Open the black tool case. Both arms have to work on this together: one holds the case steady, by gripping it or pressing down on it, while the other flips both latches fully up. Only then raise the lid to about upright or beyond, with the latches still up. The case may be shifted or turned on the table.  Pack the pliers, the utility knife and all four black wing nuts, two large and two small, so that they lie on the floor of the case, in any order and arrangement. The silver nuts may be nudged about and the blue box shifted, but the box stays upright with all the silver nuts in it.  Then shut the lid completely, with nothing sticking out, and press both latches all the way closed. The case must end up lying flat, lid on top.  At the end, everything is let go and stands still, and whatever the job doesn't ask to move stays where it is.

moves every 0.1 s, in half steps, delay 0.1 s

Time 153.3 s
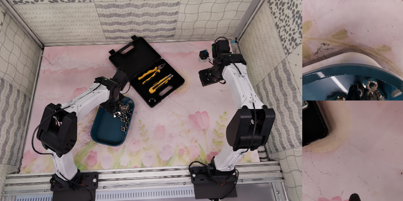C568 R561695357490596525596503529000 L453719334484598508557502582000

L509392492
L509392486
L505416485
L502436485
L501454486
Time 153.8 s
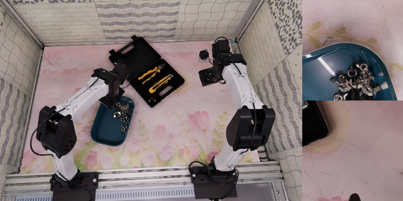C568 R561695357490596525596503529000 L454708333484598507558504582000

L503458492506498495500
L504458496507498493500
L506458498507498493500
L506464498506498495500
L506476500504498496500
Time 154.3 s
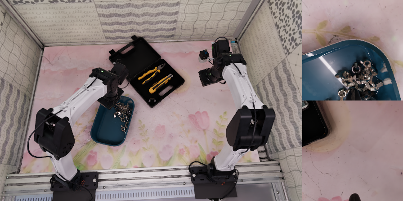C568 R561695357490596525596503529000 L454704332485599508557502582000

L506490500
hold
hold
hold
hold
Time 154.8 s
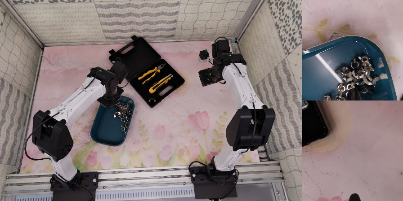C568 R561695357490596525596503529000 L455702332486599509556501583000

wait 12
L500522503500500500514
L500542503500500500507
L500562503
L496578498
L499580501499498501508
L498582504499498501508
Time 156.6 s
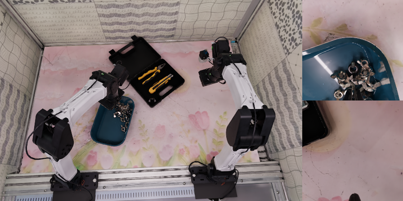C568 R561695357490596525596503529000 L455710333486599509556500583007

L497572505499496501505
L496564504
L494556502
L492552499
L490542498
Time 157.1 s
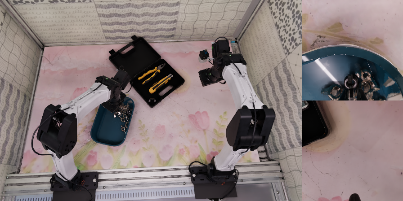C568 R561695357490596525596503529000 L456720334487599510556499583012

L490532495
L492524494497498503495
L489522491497500503495
L488522489496498504495
L489518491496500504495
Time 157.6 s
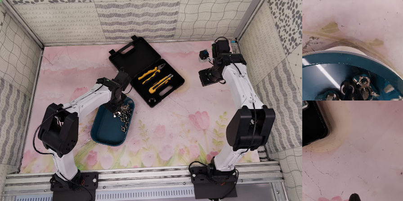C568 R561695357490596525596503529000 L456722333487599510556499583002

L492510497
L493504498
L494502500
hold
L499484499500500500507
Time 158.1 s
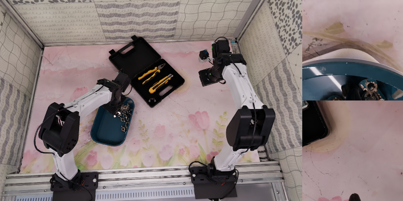C568 R561695357490596525596503529000 L455724333486599509556500583000

L500470497
L502450496
L504432499
L508406501
L509388498
L507384493
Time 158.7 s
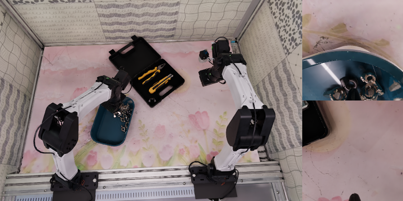C568 R561695357490596525596503529000 L455718333485599507556503583000

L505388490
L504418486
L502446485
L501462486
L503466492
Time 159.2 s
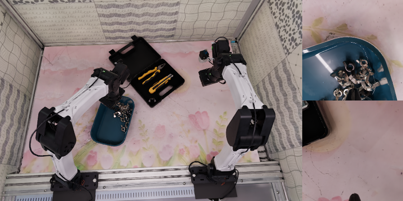C568 R561695357490596525596503529000 L455707333485599506555503583000

L506466495
L507466499506500498500
L506468500507500496500
L504474502506500498500
L500488500
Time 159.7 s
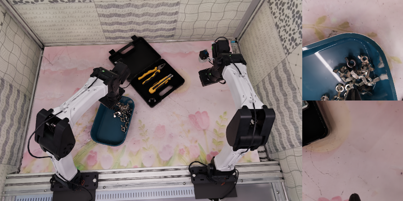C568 R561695357490596525596503529000 L456703332486599509555501583000

hold
L500506500
L500506500
L501506501
L501506501
L499506501
L499506501
L499506501
L500506503
L501504501
L500504500
L500504500
L501504501
L500504500
L500504500
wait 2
L497506500499486496514
L494506500498470491507
L492508497497458487500
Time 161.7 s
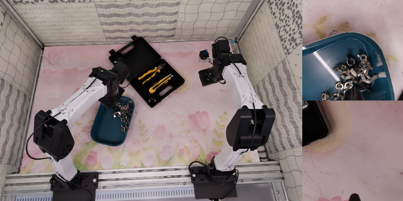C568 R561695357490596525596503529000 L456702332486599509554500584007

L493510495494452484500
L493512493493448483505
L496514490491448481505
L499516487491448481507
L499518487490448480500
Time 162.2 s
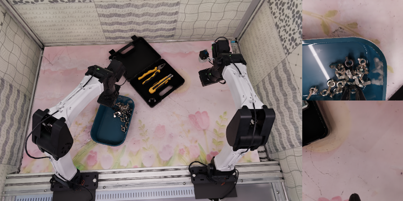C568 R561695357490596525596503529000 L454703333492600504525498597010

L498522486491452481500
L498524486493456483500
L499526487494470487500
L503522492495482488500
L505518493499490490500
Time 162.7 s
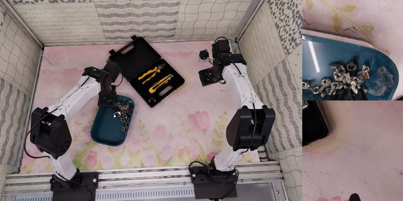C568 R561695357490596525596503529000 L452708332497600500504500600012

L505518493498494491500
L503520492498496494500
L503516495498496494500
L502518493498496494500
L501516492498498494500
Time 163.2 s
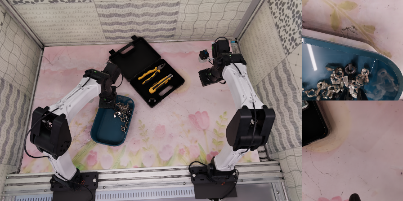C568 R561695357490596525596503529000 L453711333498600501501499600012

L499512490496498496500
L501506492496498496500
L501502492496498496500
L501504492496498496500
L501504492496498496500
L501502492496498496500
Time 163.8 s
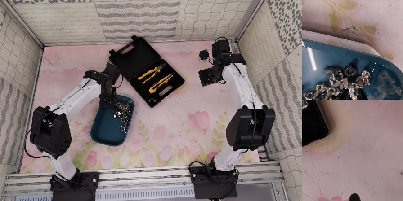C568 R561695357490596525596503529000 L453712333499600501501499600012

L501500492
L502498496
L502498496
hold
hold
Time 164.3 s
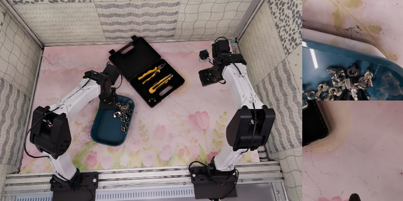C568 R561695357490596525596503529000 L453713332500600499500501600012

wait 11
L497510500
L496524501500496500500
L496534504
L496538511503494500500
L498536515504494499500
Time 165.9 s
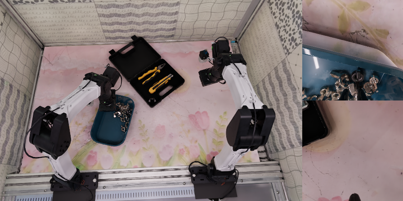C568 R561695357490596525596503529000 L452716330500600498499502600012

L499534514
L499534514
L501534513
L501536513
L501540510
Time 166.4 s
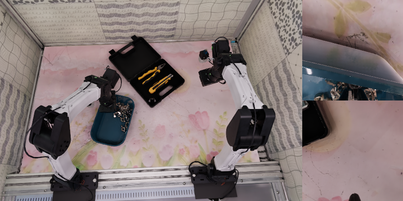C568 R561695357490596525596503529000 L452719331501600500497500600012

L499536508
L498534507
L498528507496500501495
L497526505496500501495
L498526504494500502495
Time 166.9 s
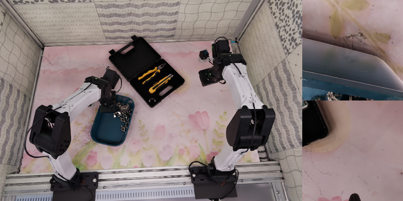C568 R561695357490596525596503529000 L452720331501600501497499600006

L498526504494500502495
L500522503
L501518501
L501518501
L501518501
L501504501499500501507
L501490501
L501474501
L501458501
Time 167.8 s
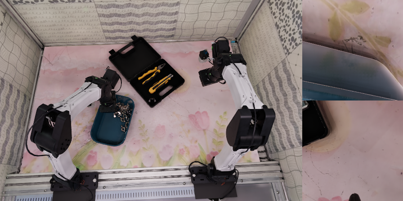C568 R561695357490596525596503529000 L451721332501600500496500600000

L501430501
L501412499
L499402496
L498400491
L497424487
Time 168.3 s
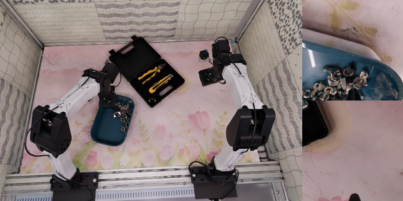C568 R561695357490596525596503529000 L452709334501600500496500600000

L495448486
L495470486
L498476491
L500476497
L501476499
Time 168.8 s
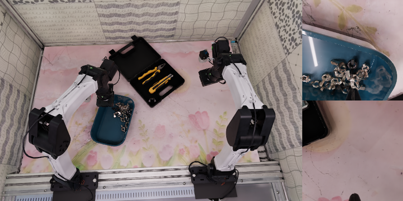C568 R561695357490596525596503529000 L451705332500600497496503600000

L501476501
L500480503
L500488503
hold
hold
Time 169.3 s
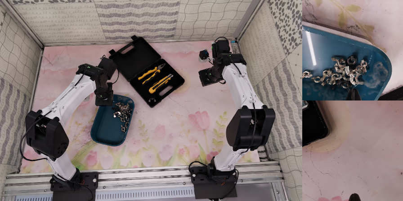C568 R561695357490596525596503529000 L451702332501600500496500600000

L500504500
L500504500
L500504500
L500504500
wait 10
L503528500497502500514
L504552499497502500510
L504572499497502500515
L506578500500502500508
L508560506501502499505
